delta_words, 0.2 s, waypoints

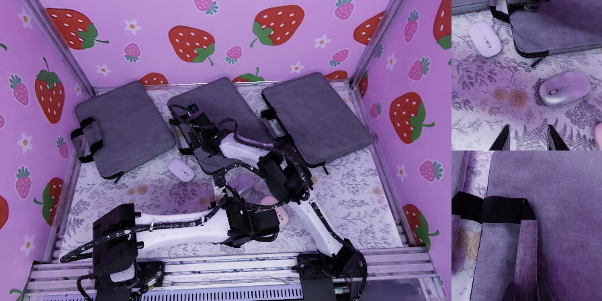R -119 864 574, -34 67 66, 89 0 46, 19. L -20 772 268, -19 70 69, 96 -3 29, 33. Camera 910, -1 87 49, 100 2 0

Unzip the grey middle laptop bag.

R right 6 up 5 tipaway 0 close 19 L close 1
